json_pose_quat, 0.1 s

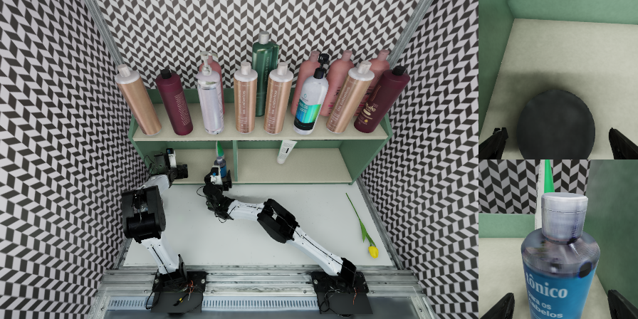R 457 171 96, 99 -8 -8, -7 -100 7, 81. L 478 398 92, 71 7 -70, 9 -100 -1, 94. Camera -110 65 899, 63 1 -78, 0 -100 -1
{"right": {"position": [0.457, 0.171, 0.096], "rotation": [0.049, 0.734, -0.004, 0.677], "gripper": 0.081}, "left": {"position": [0.478, 0.398, 0.092], "rotation": [0.021, -0.920, -0.042, -0.389], "gripper": 0.094}}

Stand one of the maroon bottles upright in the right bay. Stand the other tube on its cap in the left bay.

{"right": {"position": [0.412, 0.174, 0.132], "rotation": [0.023, 0.720, -0.041, 0.692], "gripper": 0.082}, "left": {"position": [0.436, 0.397, 0.115], "rotation": [0.022, -0.915, -0.043, -0.401]}}
